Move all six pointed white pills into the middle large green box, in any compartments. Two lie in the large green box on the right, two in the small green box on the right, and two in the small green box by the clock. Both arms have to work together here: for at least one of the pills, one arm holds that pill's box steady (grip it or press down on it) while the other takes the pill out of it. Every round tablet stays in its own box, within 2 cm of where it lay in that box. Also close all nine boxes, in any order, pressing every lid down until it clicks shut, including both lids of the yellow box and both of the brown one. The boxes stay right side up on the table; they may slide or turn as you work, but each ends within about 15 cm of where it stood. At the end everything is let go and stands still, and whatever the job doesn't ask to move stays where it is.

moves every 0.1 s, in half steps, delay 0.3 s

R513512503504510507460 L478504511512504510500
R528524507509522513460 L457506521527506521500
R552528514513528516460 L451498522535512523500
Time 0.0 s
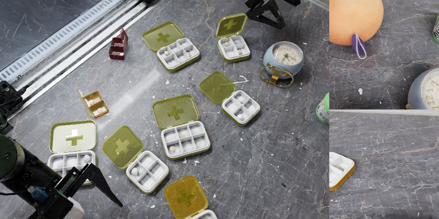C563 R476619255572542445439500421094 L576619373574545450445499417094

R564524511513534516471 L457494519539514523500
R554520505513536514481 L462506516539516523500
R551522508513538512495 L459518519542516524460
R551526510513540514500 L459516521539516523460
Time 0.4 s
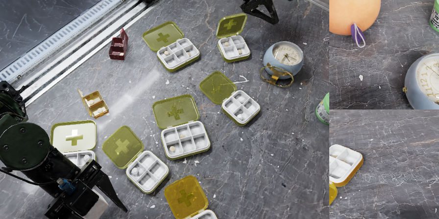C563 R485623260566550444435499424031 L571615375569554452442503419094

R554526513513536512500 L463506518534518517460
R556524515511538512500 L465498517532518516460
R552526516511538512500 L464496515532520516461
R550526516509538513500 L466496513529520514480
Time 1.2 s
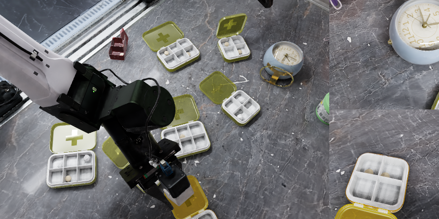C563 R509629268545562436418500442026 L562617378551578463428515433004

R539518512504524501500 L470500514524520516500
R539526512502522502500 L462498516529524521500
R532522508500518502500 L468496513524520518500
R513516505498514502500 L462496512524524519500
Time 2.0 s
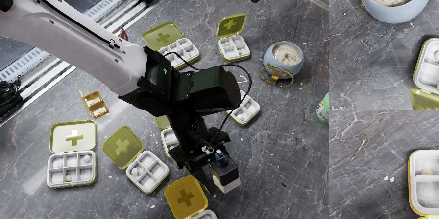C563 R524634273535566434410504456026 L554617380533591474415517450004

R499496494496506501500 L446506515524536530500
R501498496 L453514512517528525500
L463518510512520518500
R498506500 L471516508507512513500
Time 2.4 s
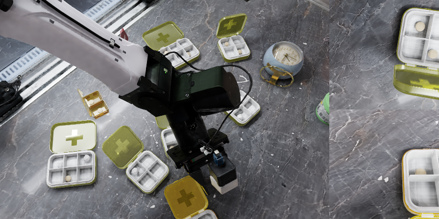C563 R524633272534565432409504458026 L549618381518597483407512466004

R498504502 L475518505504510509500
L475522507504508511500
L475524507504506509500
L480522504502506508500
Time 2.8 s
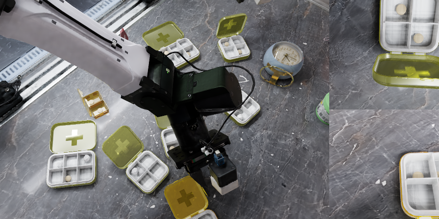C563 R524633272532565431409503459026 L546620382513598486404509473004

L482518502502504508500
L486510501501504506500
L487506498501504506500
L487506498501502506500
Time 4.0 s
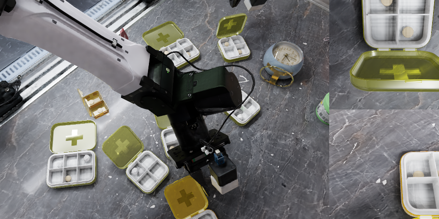C563 R524633272533565431409503459026 L543624382509599487403505476004

hold
hold
hold
hold
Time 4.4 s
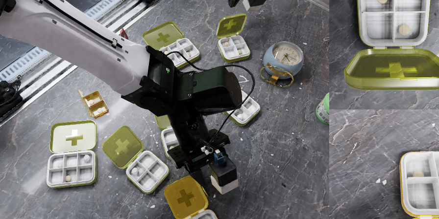C563 R524633272533565431409503459026 L542624383508599488403505477004

hold
R488500502 L495504487
R478500504500502498500 L487510476
R480498504 L489510478
R492482502 L499506486
R502488498499502496500 L510510480498492498500
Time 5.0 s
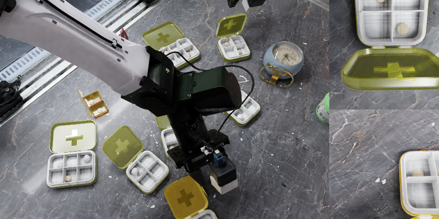C563 R522635272531566431409501459026 L541624381507599488402504479004

R498508498500502500500 L514516469498494498500
R496520499499502504500 L520514449497494496500
R491534498499502506500 L525502434495494495500
R491534498499502506500 L536494415492494491500
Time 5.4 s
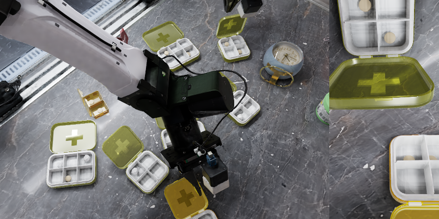C563 R520637273530566432409499459026 L540627379505599489402502479003

R493526497 L540496406492492491500
R496512499 L538516408494492491500
R496510499 L535530413494492491500
R496510499 L530526437494492491500
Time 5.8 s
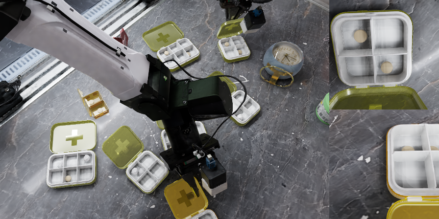C563 R519641273528567431409497459026 L542629369504599490402502480003

R496508499 L529528453494492491500
R496506499 L527534464492492489500
R496506499500500502473 L525528470494494491500
R496506499500500502473 L518516478494494491500
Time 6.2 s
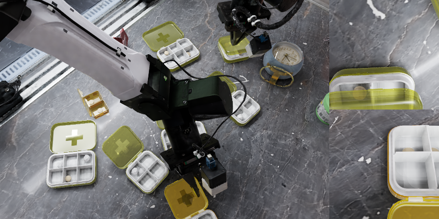C563 R519641273529567431409497459026 L544635360503599490402501479003

R496508499500500502492 L517512482496496493500
R496508499 L517512484496496493500
R496508499 L515512485496496493500
R496508499 L515512485496496493500
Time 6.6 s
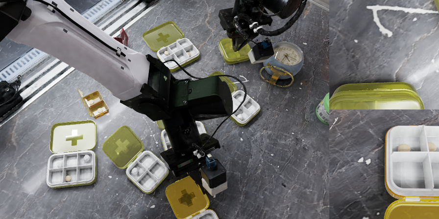C563 R519641273528567431409497460001 L545637359504599489402502478003

R496508499 L515492485496496493500
R496508499 L515470485496498493500
R496508499 L515456485496498493500
R496508501 L514442489497498495500
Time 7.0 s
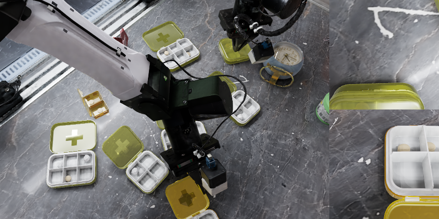C563 R519641273528567431409497460001 L545637358504599489403502477003

R491502504515500511499 L492438502501502494500
R483496506529498521499 L473436510502508491500
R484492511542498526499 L457444511503520485521
R482488514550500526499 L457454509504530479521
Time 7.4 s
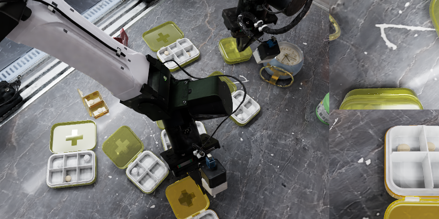C563 R519641273528567431409497459001 L547632356506599487403503478003

R480486520555500528499 L458472513505538476512
R477488525555500528499 L457486519509542476500
R475488528555500528499 L461488520509544476500
R473488528553500528499 L464486515509544476500
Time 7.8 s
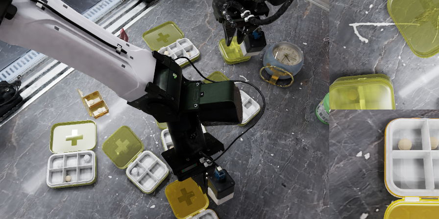C563 R519640274521582446409496458001 L538626355511598486401510492024

R473486528553500530499 L467484511507544474500
R472486530553500530499 L467484511509546474500
R473484528553500528499 L466484513509546474500
R473484526552500526499 L467484511509546474500
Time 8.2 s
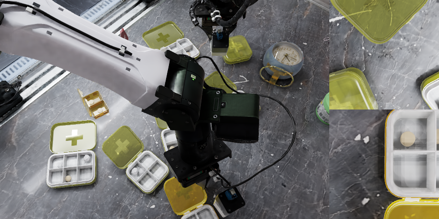C563 R518639276511594468409496458001 L528627356516598488403518516024

R476484523546498523499 L468484513511544475500
R480486520539496521499 L468486513511544475500
R478490523528496517499 L469486517513544475500
R478490523519496512499 L467486519515544474500
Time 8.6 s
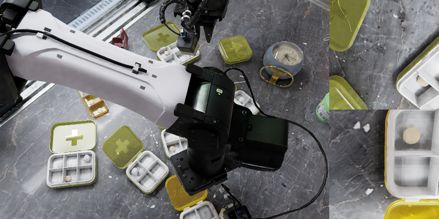C563 R519637277502599490409498459001 L520626357523597488413526541024

R478492521512496510499 L469484519515544474500
R482492514509498506499 L469486519515542474500
R488492511507498505515 L469486519518542476500
R490492510505498505515 L470488521519542476500
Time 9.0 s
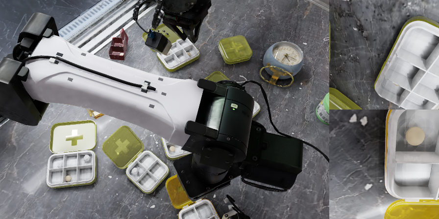C563 R518637278498600498409497459001 L511626357529595487428530563024

R491492508505498503511 L471490518521542475500
R498490500 L471490516521542475500
R504480491495500495500 L472488512521542475500
R509468484488500492500 L471482508519542476500
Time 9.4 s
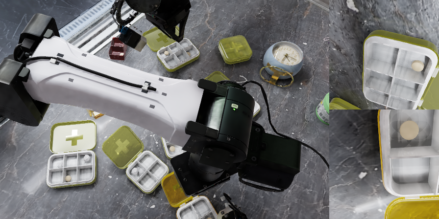C563 R516637280495600502409496458015 L502627359534593487448530580024

R512452481485500489500 L471480506521542475500
R514434477483500485500 L471480506521542475500
R512416479484500481500 L471482508524542477500
R509402484485500479500 L471480510526542476500
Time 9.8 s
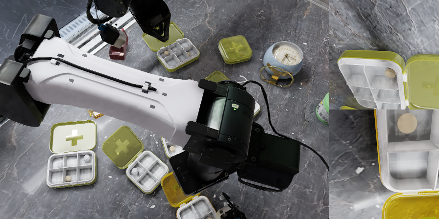C563 R515637280494600502410496458015 L494628360540591488471524592024

R504406489483488479500 L469482508526540476500
R498426492480476484500 L469482508526540476500
R494452493479464488500 L465486509524538479500
R498468492478456490500 L463490510522534479500
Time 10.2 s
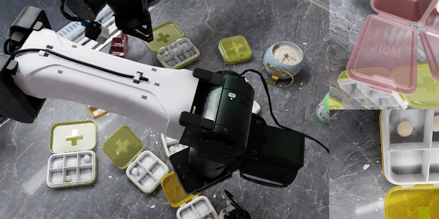C563 R516629279500600499410499457015 L486628361544589489494515599024

R505472493476450491500 L481488508515522485500
R509466492476448491500 L499486506510512488500
R511462492474446491535 L514480507504504489500
R511462492474446491535 L517480505502502491500
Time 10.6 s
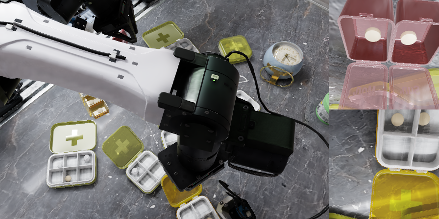C563 R512627280499600495419496441015 L477629362548587489513505599024

R509462492474446491517 L515480503502502491500
R507464493474446493500 L515480503502502491500
R508464490474446493500 L513482502501502494500
R508464490474446493500 L511488502
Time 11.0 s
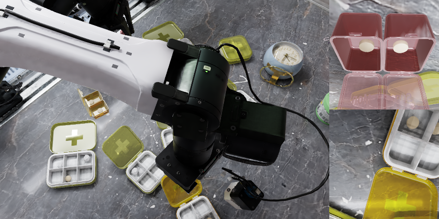C563 R511627281500599488438491422049 L477629363549587490515503599024

R508466490474446493500 L506492501
R509466492474446495500 L504494499
R511464492474446495500 L502496498
R513464493474446495500 L500496498
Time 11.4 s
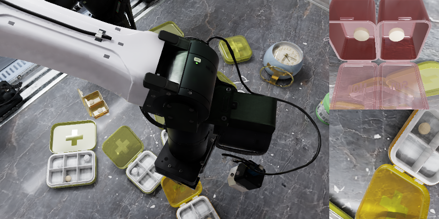C563 R510627281501598482461484409049 L479628363552585490516501599024

R509466494473446497500
R509468494473448497500
R509470494473448497500
R509470492473448497500
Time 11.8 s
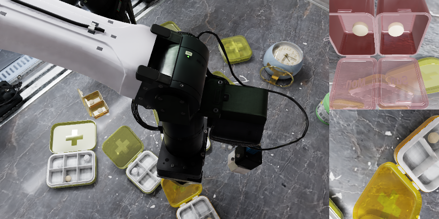C563 R509627281503597476486477404049 L479627363552585490516502599024

R511472492473448497500
R511472492473448497500
R513476493476458495500
R513480495480466494500
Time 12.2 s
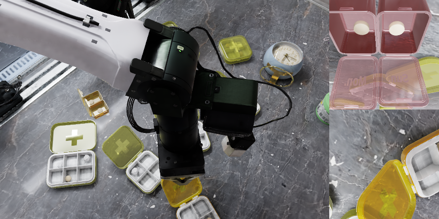C563 R507628282505595470513470406049 L479627363552585490516502599024

R513482495482472493500
R511482496484476493500
R511480496486480491500
R513474495487488488500
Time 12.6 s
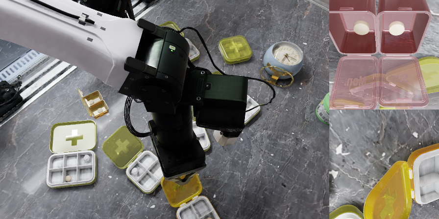C563 R506630282508594466532465412049 L479627363552585490516502599024

R515468495489492488500
R515466495491496486500
R513466495493498487500
R513466495493500487500
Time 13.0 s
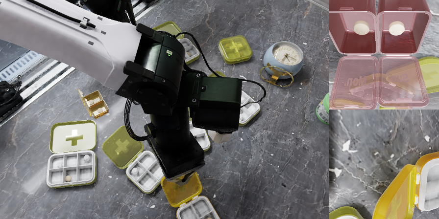C563 R506632283509593464540464416049 L479627363552585490516502599024

R511466496493500487500
R511470496494500489500
R508482498496500493500
R504496499
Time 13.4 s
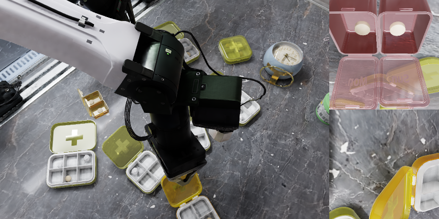C563 R507630282511592463540462417049 L479627363552585490516502599024

R500506500
R498506500
R498506500
R498506500
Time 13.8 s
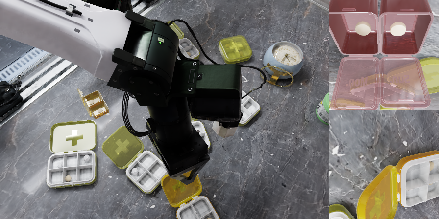C563 R508627282515591462538459417049 L479627363551585490516503599024

R498506500
R498506500
R498504500
R500504500
hold
R496514501
R494522501
R492528502
R496522503
R502516502500500498500
R502514502
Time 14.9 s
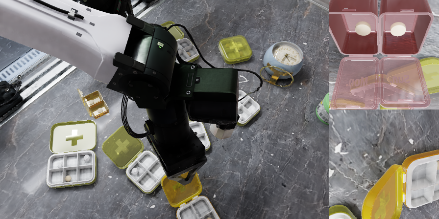C563 R506630282513591462539460417049 L479627363551585490516503599024

R502514502
R500516502
R502510502
R504504501
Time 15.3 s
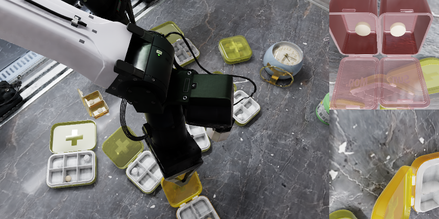C563 R506633282513591462539460417049 L479627363551585490516503599024

R504502501
hold
hold
hold
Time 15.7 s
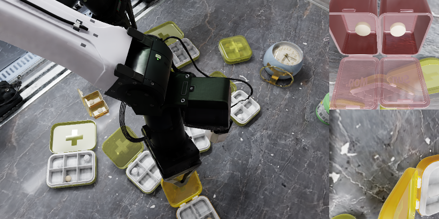C563 R506634282514591462539459417049 L479627363551585490516503599024

hold
hold
hold
R501500494500494502500 L499512494
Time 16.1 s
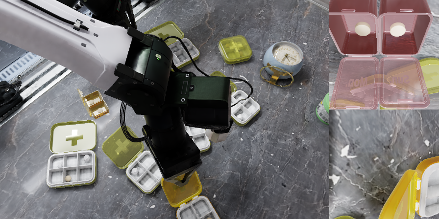C563 R506634283514591462539459418049 L479627363551585490516503599024

R502500487500486502500 L500522490
R502500487500488502500 L492532491
R503500493502490502500 L485538495
R509510482 L477538497
R515524472 L473534499
R518520468 L469528500
R520514469 L467522501
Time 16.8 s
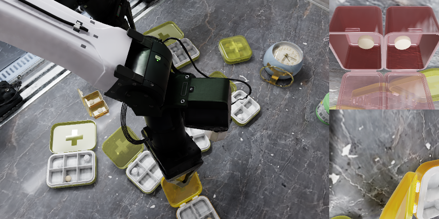C563 R506634281515591462544459420049 L477632362552585490516502599024

R523486473 L477504497501496516500
R525466474503498493500 L482488493503496534500
R525458470 L482470490502496549500
R518460468 L480458490501498557500
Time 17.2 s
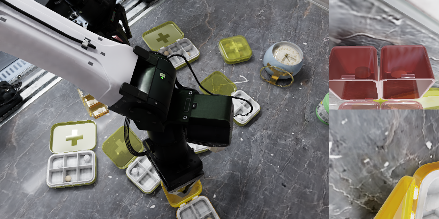C563 R507637278514591462545459420049 L474635364551585491517500599024

R516464466 L471468498504502558500
R512474467503500505500 L462486504508506558500
R511488465504500507500 L466500505508508541500
R514500458506498507500 L473502499505506525500
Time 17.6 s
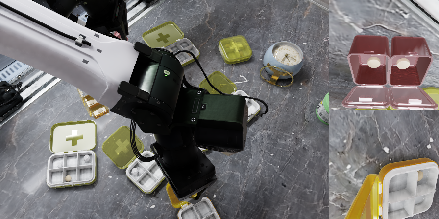C563 R512629273518590461543457421049 L473628362529595492512505599024

R518510447506498507500 L479500496501506514500
R522518436505498505500 L487500495500504510500
R527530431505498505500 L491498494497502507500
R529544433505498505500 L493498493497502507500
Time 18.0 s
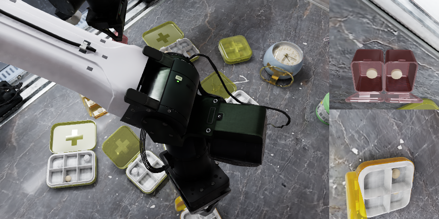C563 R516627267517590461543457420049 L469628363515599495513503599024

R521544453505496505500 L495498495
R510542471505496505500 L497498496
R503548487505496503500
R508556488
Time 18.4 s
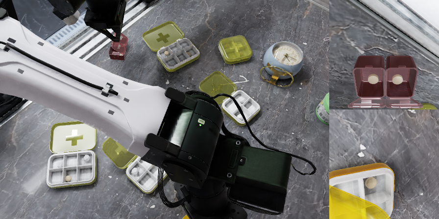C563 R521632255516590460542457420049 L468628363512599495514504599024

R511550492
R505548495506498501500
R499544496507498503500
R497534496507500503500
